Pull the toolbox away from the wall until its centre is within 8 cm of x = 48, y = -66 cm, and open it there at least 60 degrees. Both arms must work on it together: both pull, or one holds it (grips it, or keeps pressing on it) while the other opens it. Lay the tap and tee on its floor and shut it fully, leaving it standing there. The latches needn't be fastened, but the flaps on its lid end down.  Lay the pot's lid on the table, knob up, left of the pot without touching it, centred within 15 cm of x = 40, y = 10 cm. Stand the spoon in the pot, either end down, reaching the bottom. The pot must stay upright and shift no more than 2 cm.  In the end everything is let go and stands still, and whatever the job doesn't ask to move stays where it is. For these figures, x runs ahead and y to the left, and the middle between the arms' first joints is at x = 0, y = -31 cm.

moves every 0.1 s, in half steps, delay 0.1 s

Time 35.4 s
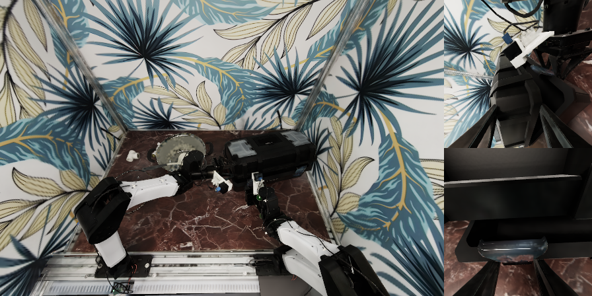C552 R535680339480547586597500523050 L515652345595522521489590459065

R495502498 L476406559442494473490
R495502498 L473410564440494474490
R497502497 L472416571442494473490
L472422577442494473490
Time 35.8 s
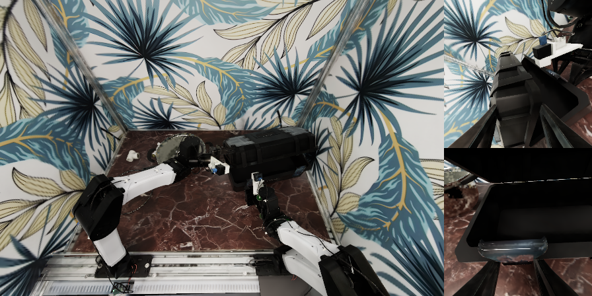C552 R535680339479547586597500524050 L513641352597519516495578438065

L471430580442492473490
L469436585440490474490
L466444588441488476490
L465450593440488478490
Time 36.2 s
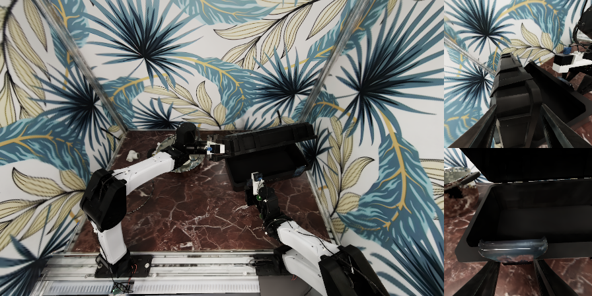C552 R535680339479547586597500524050 L511634362599513511500561421065

L467460586445486480490
L468470579451486485490
L470478572456486487490
L471482569459486488490
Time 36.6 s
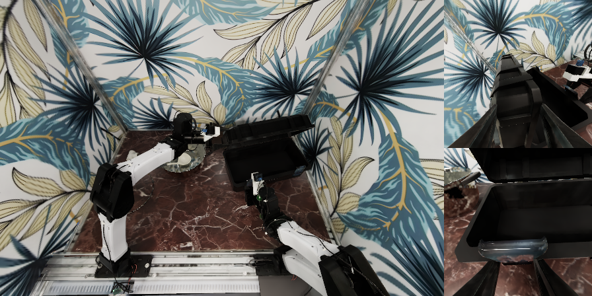C552 R535680339479547586597500524050 L508629370599509508504544410065

L475486557467486491490
L478492543476486494490
L483496534481486496490
L484496530483486496490
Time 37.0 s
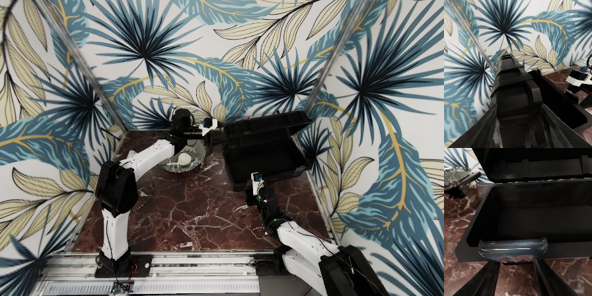C552 R535680339479547586597500524050 L507628374599507508505537407065

L484496530484486498490
L486496529486486497490
L487498527486486497490
L490498525489488498490
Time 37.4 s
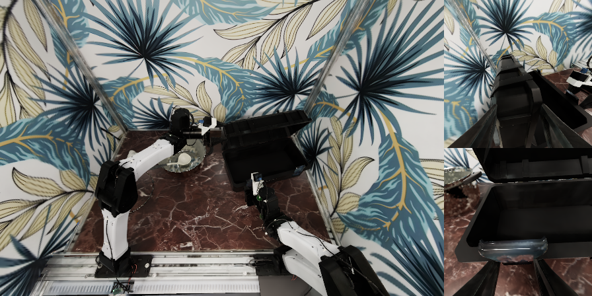C552 R534680339478547585597500525050 L506628375599506509506534406065

L493500522491488499490
L498500518494490500490
R504500500 L499502515496490501490
R505500502 L501502513498490501490
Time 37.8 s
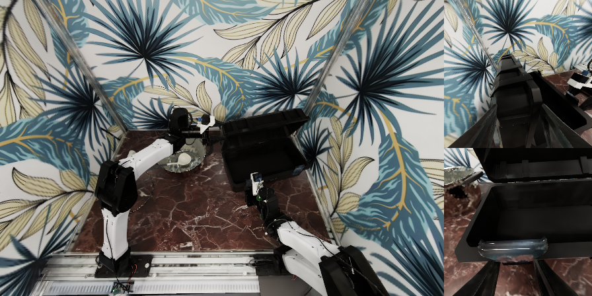C552 R534680339477547585597500526050 L505628376599506509507531405065

R505500502 L501502513498490501490
R505500502 L499502513498490501490
R505500502 L499502513500490500490
R505500502 L499502513500490500490
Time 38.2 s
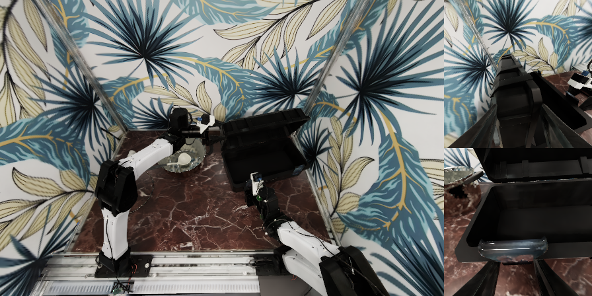C552 R534680339477547585597500526050 L505627376599506510507530405065

R505500502 L499502513501492502490
R505500502 L499502513501492502490
R505500502 L499502513501492502490
R505500502 L498502511501492502490
R505500502 L499502513501492502523
R505500502 L499502513501492502523
R505500502 L500502511501492502520
R505500502 L502506482510512503500
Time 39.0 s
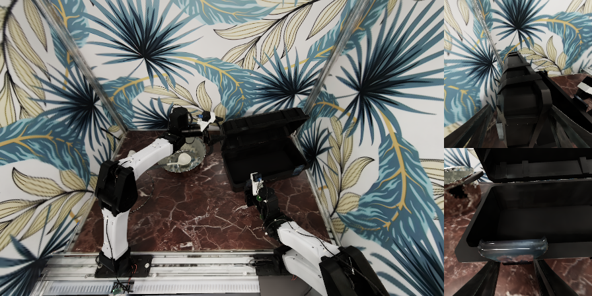C552 R534680339477547585597499526050 L504627381597507522520525405087

R505500502 L504506471511518502500
L504506466513522501500
L484504463511522502500
L463502461511522502500
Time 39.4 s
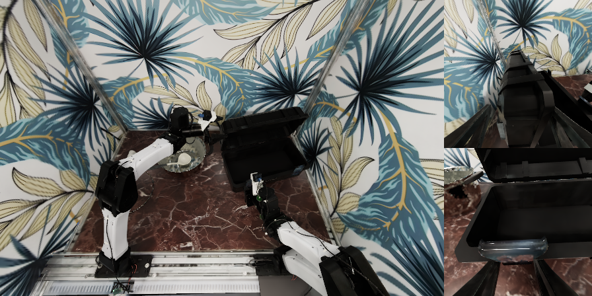C552 R534680339477547585597499526050 L504627382597507523521526406087

L437504458505520502500
L418492455502518499500
R503500501498502501523 L392494460498512501500
R503500501498502501523 L380506463494510500500
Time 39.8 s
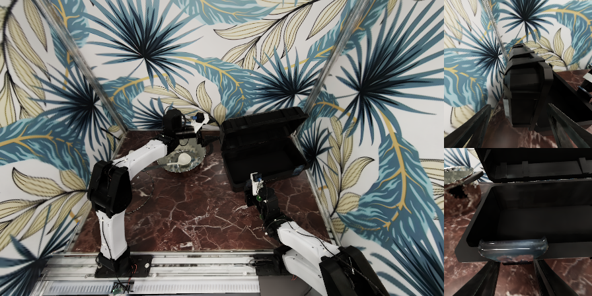C552 R534680339477547585597499526051 L491631383595511529525524406087

R503500501499502503521 L371526471486504503486
R502482512505508513500 L368548480476502505486
R502470512509510518500 L368558487470498505482
R502468506509508518500 L370562490465494505489
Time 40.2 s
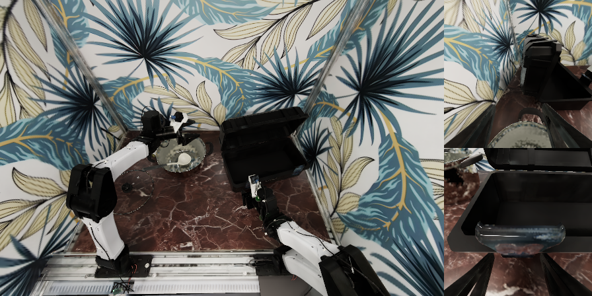C552 R534684337478553582595494529071 L466637388589517541539517409068

R505466496508508516500 L372560490462492506484
R506468487508506514500 L374556491461490504489
R510480477503506514500 L376554495461486504484
R513492472498508511500 L375550504461484504489
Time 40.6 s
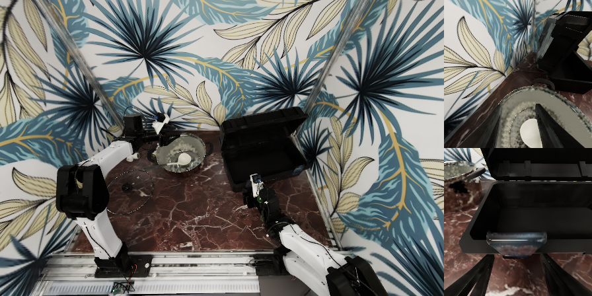C552 R535679336478547585596495528071 L441647393579532553555503416048

R512496470494508513500 L374558506461482504493
R511494472495510515500 L374574506456482502500
R511490479493510516500 L378592496455482500500
R511488483491510516500 L383594492456484498500
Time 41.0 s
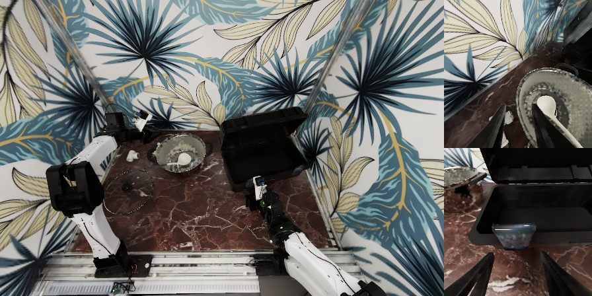C552 R536676332478547586596497526071 L415655399563547562572495430041

R511476496491514521500 L403596477464488495500
R512454508492516524500 L423596472470492494500
R513426527493522533505 L464598462477498492500
R515412539494528539505 L496602463483502489500
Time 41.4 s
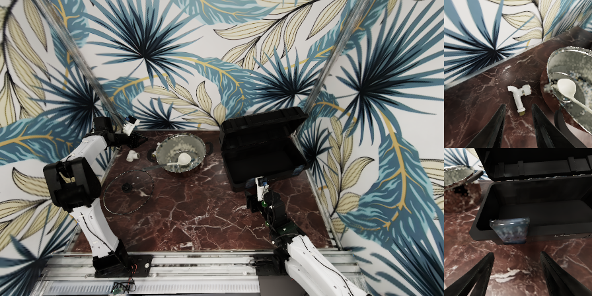C552 R538675331480551584598501522072 L397666398551559562581490443041

R514406546490532547506 L524596469486506486500
R512410549485536551500 L537582484492506486500
R515404556480544559508 L540556497501508485500
R519398561479552566506 L543542500502512484500
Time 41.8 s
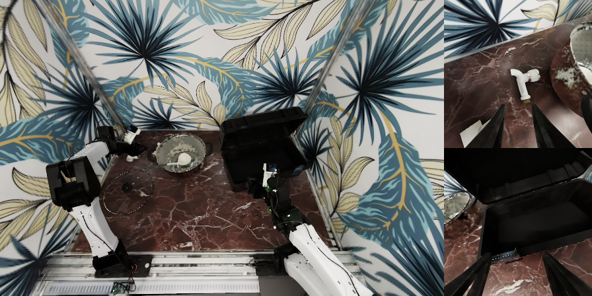C552 R541661339486552584598517506080 L394680394546566559585487449041

R523394566476558571508 L542526499504514483500
R525402563474560572505 L538518494504514481500
R525414563472562571507 L537512490501514480500
R524424562469562570500 L538512487501516480500
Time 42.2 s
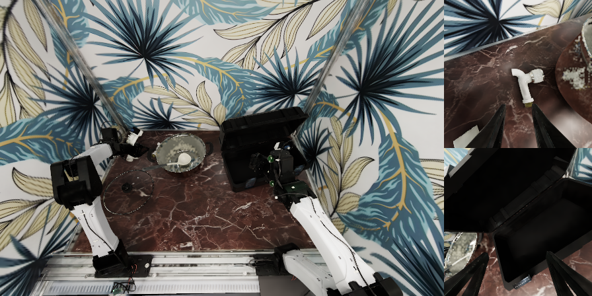C552 R545641354494558581585545474090 L395683396544566561586489450041

R522438556471556563500 L537510486501516480500
R521450550474552555500 L538510487501516480500
R517466538478544547500 L537510486499516481500
R513474534480538542500 L536502488500514483500
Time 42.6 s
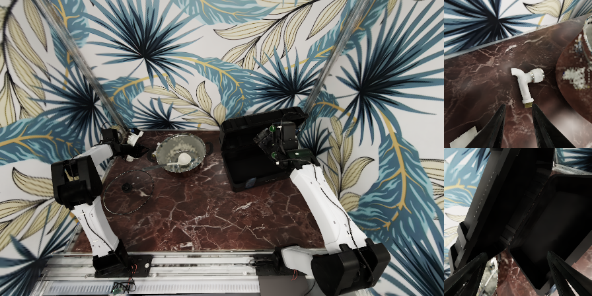C552 R548630365499566575564558450092 L396686395546566560585487449041

R512478532482534537500 L531494490502512484500
R511476534483532534500 L525488492504510488500
R508476538486530531500 L516486496505508490500
R509478539487528528500 L509486501504506494500
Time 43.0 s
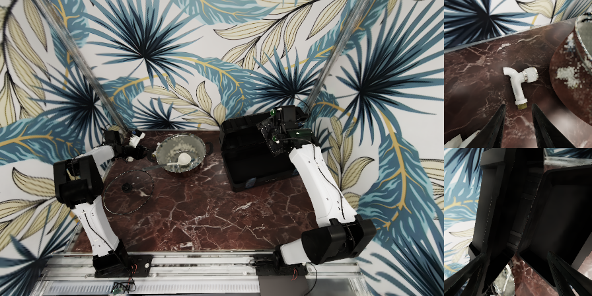C552 R549626372500571570549561438092 L399686394552563558582481446041

R509484539487526527500 L504490500
R509486539487526527500 L499492503
R506492538488524524500 L497494503
R503496535488522524500 L497496503
